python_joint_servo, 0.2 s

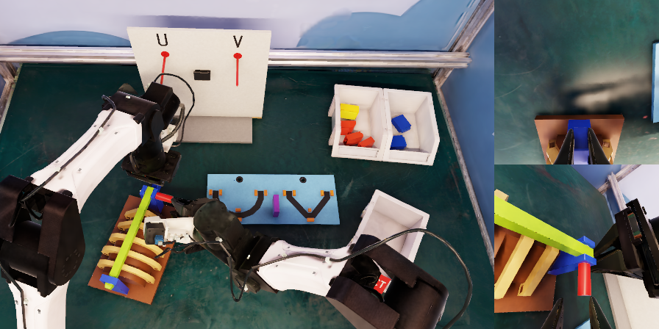R joints 55 112 56 31 8 -48, 317 106 91, 63 65 -43, 68 -19 70, 23. L joints -20 124 105 -69 0 -4, 391 155 70, 0 0 -100, -29 -96 0, 14. Camera -2 -3 859, 48 -4 -88, -2 -100 3
right.servo_j([0.958, 1.947, 0.978, 0.543, 0.137, -0.838])
right.gripper.move(0.023)
left.servo_j([-0.350, 2.164, 1.826, -1.213, 0.008, -0.064])
left.gripper.move(0.014)

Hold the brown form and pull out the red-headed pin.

right.servo_j([0.954, 1.978, 1.030, 0.542, 0.140, -0.836])
right.gripper.move(0.022)
left.gripper.move(0.000)
